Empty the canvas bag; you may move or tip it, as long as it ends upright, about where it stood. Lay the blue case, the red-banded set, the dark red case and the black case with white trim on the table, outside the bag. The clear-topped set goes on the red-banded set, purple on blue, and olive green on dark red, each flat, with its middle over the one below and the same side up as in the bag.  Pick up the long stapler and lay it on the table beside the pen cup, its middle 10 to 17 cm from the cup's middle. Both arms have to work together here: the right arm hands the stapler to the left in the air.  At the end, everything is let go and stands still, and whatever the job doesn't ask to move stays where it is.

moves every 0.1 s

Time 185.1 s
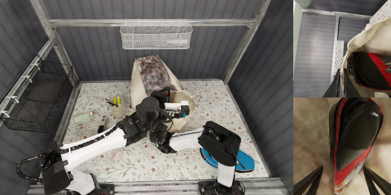C550 R506666378492501600599493508095 L523620364545502589508599494007

R496492501501501504500 L499497500
R497492501501501503500 L499497500
R497492501501501503500 L499497500
R497491501502501503500 L499497500
R497491501502501503500 L499497500
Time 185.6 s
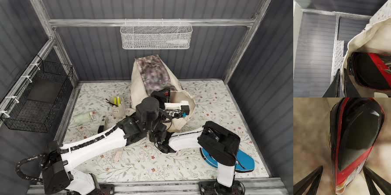C550 R506666378493501600600494508095 L523620364545502589508599494007

R498492500501501503500 L500497500
R500494500 L499497500
R500496500 L499497500
R501497500 L499497500
R500497500 L500497500
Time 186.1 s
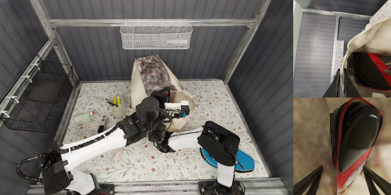C550 R505665378493500600600496507095 L523620364545502589509599494007

L500497500
R500498500 L499497500
L500497500
L500497500
R499501507501501500500 L500497500
R497503514501503500500 L500497500
R498505519501505500500 L500497500
R501510521500506499500 L499497500
R509512522500508499500 L500497500
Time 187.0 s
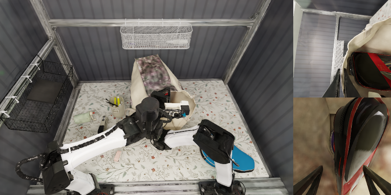C550 R503665382496499600600498504095 L523620364545502589509599494007

R512511521500509499500 L500497500
R515510518500510500500 L499497500
R517510515500510500500 L499497500
R519509512500510500500 L500497500
R519509510500509501500 L500497500
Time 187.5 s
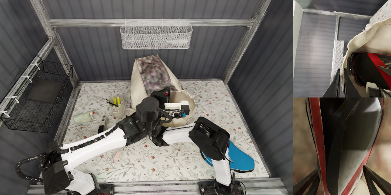C550 R507667387507499600600498493095 L523620364545502589509599494007

R517508507500507501500 L500497500
R515507505500506502500 L499497500
R515507501500505502500 L499497500
R515507498500504502500 L499497500
R518507494499503502500 L500497500
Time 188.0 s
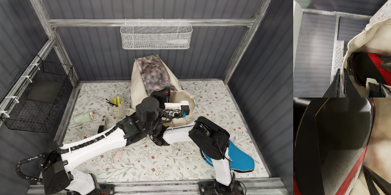C550 R511667388512499599599501488095 L523620364545502589509599494007

R521506490499503502500 L500497500
R524501488499503502500 L499497500
R526500487498504501500 L499497501
R527500487498504501500 L499497501
R528500488498504501500 L499497501
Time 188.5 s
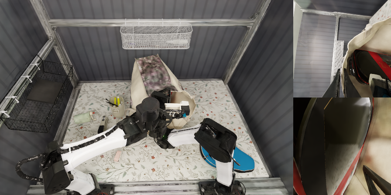C550 R516667384512500599599505488095 L524620364546502589508599494007

R529500488497504500500 L499497501
R528501489497504500500 L499497501
R523501493497504499500 L499497501
R524500495497505500500 L499497501
R524500496497505500500 L499498501
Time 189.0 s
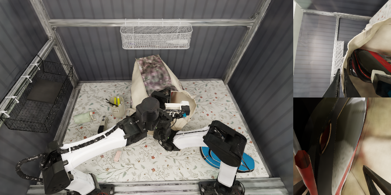C550 R520666380511503599599505488095 L524620363546501589509599494007

R525499495497505500500 L499498500
R523500497498505500500 L499498500
R523500498498505500500
R523500498498505501500
R525499498498505501500
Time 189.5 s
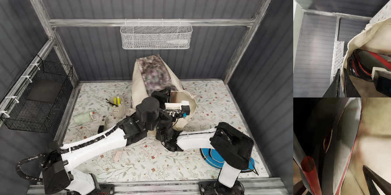C550 R523666378511506599599506489095 L524619363546501589510599494007

R525499499499505501500
R524498500499505501500
R522499501499506500500
R521499502500506500500
R520499503500506500500
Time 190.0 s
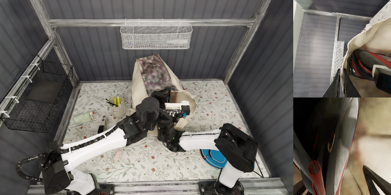C550 R524665377511508599599506489095 L524619363546501589510599494007

R520499503500506500500
R520499503500506500500
R519499503501506500500
R518499503501506500500
R514500502501505500500
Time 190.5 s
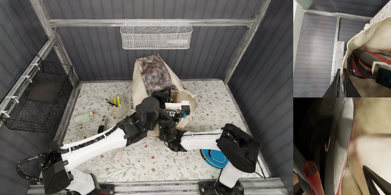C550 R527665378512508599599507487095 L524619363546501589510599494007

R510500501500504499500
R508501501500503499500
R505502500500503499500
R503502499
R501502499
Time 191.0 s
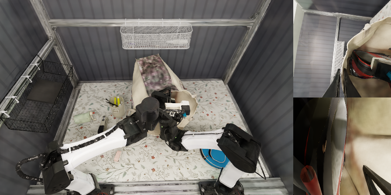C550 R529664378516507598598508483095 L524619363546501589510599494007

R499503499
R497503499
R496503499
R495503500499497499500
R494503500499497499500
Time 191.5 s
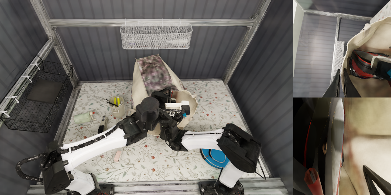C550 R531664378518507598598508481095 L524619363546501589510599494007

R494503500499497499500
R494502500499497499500
R492502500499497499490
R489501501499498500490
R488501502499499500484
R487500503499499501489
R486500503499500501483
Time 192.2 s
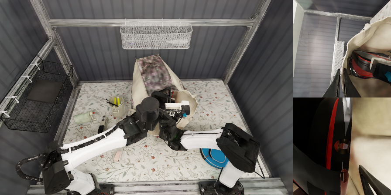C550 R529664378517507598598508482076 L524619363546501589510599494007

R486500503499500501489
R487500502499500501485
R488500502499500501490
R489499501500500502494
R490500501
